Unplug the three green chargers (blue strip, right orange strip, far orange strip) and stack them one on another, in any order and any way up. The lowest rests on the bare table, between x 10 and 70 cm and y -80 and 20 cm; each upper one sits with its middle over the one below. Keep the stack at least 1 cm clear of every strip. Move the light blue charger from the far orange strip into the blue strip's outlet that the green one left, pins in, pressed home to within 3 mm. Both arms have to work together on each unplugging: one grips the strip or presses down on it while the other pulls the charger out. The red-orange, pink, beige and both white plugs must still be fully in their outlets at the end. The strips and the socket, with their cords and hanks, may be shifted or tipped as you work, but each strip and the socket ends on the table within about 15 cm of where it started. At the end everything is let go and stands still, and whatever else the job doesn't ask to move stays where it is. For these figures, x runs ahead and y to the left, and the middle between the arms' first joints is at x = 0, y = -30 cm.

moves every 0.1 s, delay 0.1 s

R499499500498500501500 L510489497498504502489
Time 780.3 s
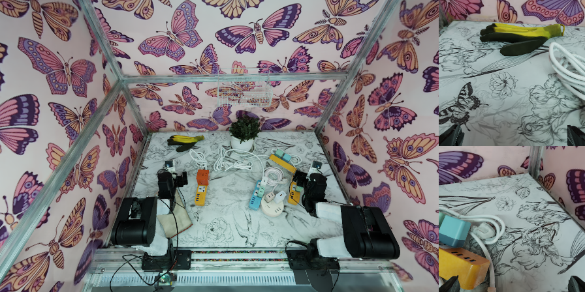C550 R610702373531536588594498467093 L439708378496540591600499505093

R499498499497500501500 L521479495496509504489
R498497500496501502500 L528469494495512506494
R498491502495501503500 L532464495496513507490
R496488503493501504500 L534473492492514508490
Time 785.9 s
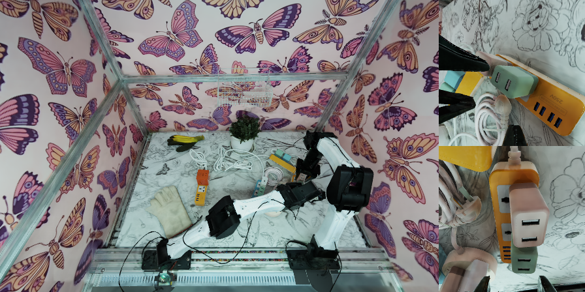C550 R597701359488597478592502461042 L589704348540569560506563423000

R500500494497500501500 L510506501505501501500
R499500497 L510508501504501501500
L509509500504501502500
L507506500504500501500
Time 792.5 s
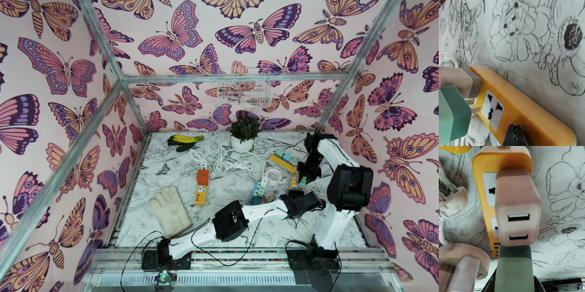C550 R598703356488596474593501462027 L594717347540565564503569427000

R499486499503500500490 L495516494496501504500
R500487500504500500490 L495516495496501504500
R500490500 L495516495496501504500
R500495501 L495516495496501504500
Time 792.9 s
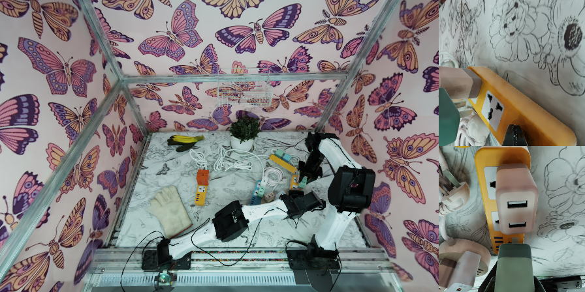C550 R598700355489597477593502462027 L594717347540565564503569427000

L495516494496501504500
R499502501 L495516494496501504500
R500502501 L495517495496501504500
R499502501 L495516495496501504500
R500502501 L495516495496501504500
R499502501 L495516494496501504500
R499502501 L495516494496501504500
R499502501 L495516495496501504500
R500502501 L495516495496501504500
R500502501 L495516495496501504500
R507495497504500499490 L499502498499500500500
R514487494509500498490 L503487501501499497500
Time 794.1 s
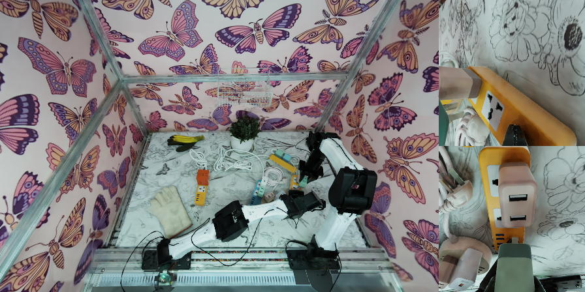C550 R598699355488597477593502462027 L594717347540565564503569427000

R520480490514500497490 L506474505503499494500
R517481491512499497490 L506474505503499494500
R522483497516498496490 L505460504503499494500
R528488503519497494490 L504445503503499494500
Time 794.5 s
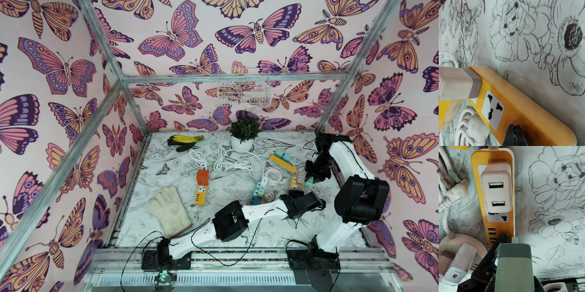C550 R603693353489599490592506462027 L594717347540566564503568427000

R532494507520498493490 L498435496504498494500
R532494512521498493490 L494427490506498493500
R528496517521497492490 L488425486508497492500
R520499515515497494490 L495420491509497489500
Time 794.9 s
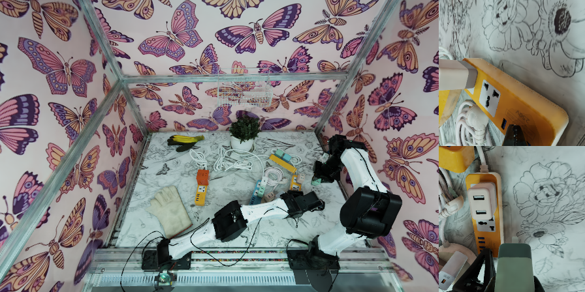C550 R612691353493599508593509463027 L588717344534572561495566425000

R512499512510498495490 L505417499510497484500
R507498510506498496490 L510424507509496482500
R512501512509499495490 L497426504509494483500
R518503515513499494490 L486422500509492482500
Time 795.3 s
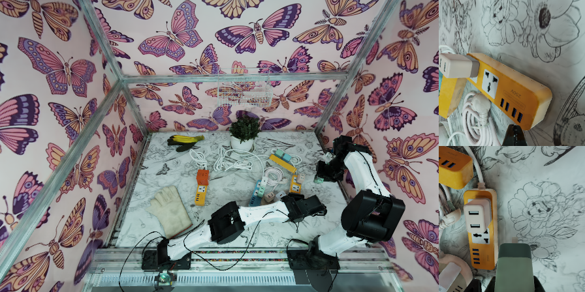C550 R614691355495599514594509466027 L587713340534571562494567426000

R517502513512500494490 L490419501509493480500
R512498511510500495490 L505414506510494477500
R506495510508499496490 L516420509510495476500
R510498511511499496490 L505425504510494479500
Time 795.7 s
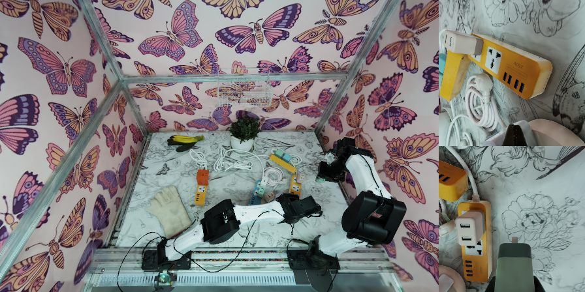C550 R618693357498598521594509466027 L581707339533570563498568426000

R516503515515499494490 L489427501509492477500
R515502514513500495490 L490427501508492477500
R511498515511500496490 L502423505509493476500
R506494514509499497490 L516423510509495475500
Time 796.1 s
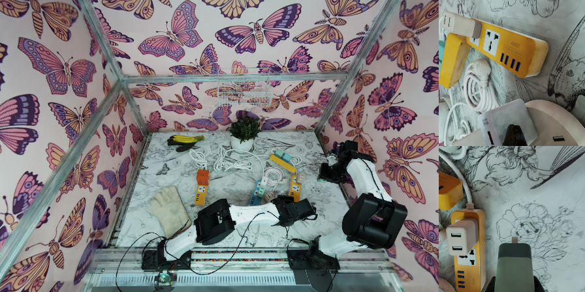C550 R621695359501596527594509467027 L574706336532569565501568427000

R510498517513499495490 L500429507508493475500
R513501518515499495490 L490431505508491475500
R518506523520499493490 L477431505507488470500
R515501522518499493490 L491427509508489469500
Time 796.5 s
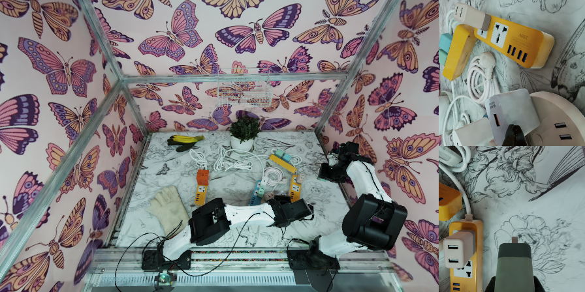C550 R623698361503594534594509468027 L568705335532568566508567427000

R518501528523499491490 L488430510507488465500
R514494526519499493490 L500432512507490468500
R516498528523499491490 L490440512506488467500
R517499532527499490490 L488441515505486464500
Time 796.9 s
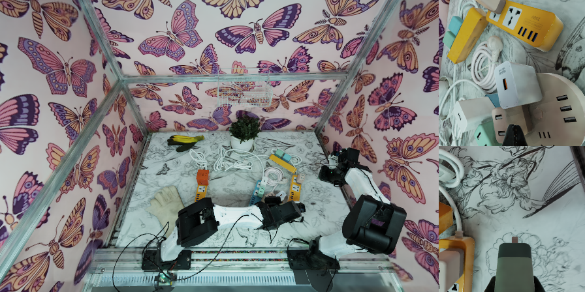C550 R626701365507589546595508470027 L562703334536565567520565427000

R516505532530499488490 L481446517504484461500
R517503533533500487490 L483445520504482458500
R515496536536500486490 L489445521504482456500
R515491536538500485490 L492447520504482455500
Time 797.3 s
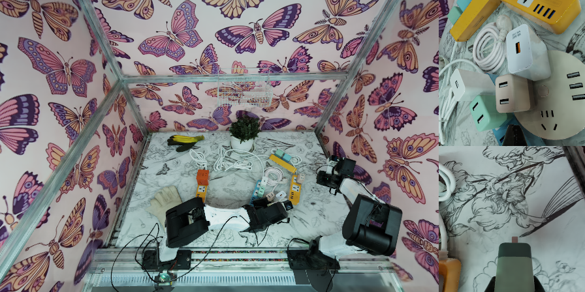C550 R628711368513578561596507472027 L550707335538561569540557428000

R512488534537500485490 L494449520503483455500
R510488530535500486490 L496450520503483456500
R507484525533500487490 L499450519503483456500
R506479522531500487490 L502450518502484456500
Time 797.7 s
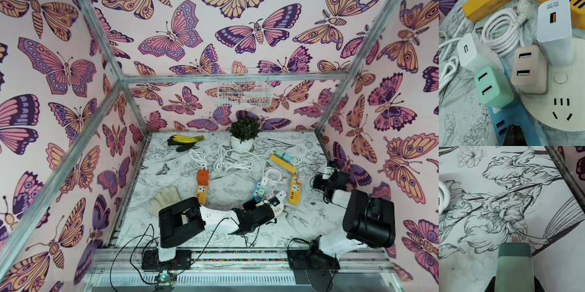C550 R630718372519561577596504473027 L544711337541556572561542433000

R504475519529500489490 L504451517502485458500
R502475517526500490490 L505450517503485460500
R501475514523500491490 L508450516503486462500
R500476511520500493490 L509452515503487465500
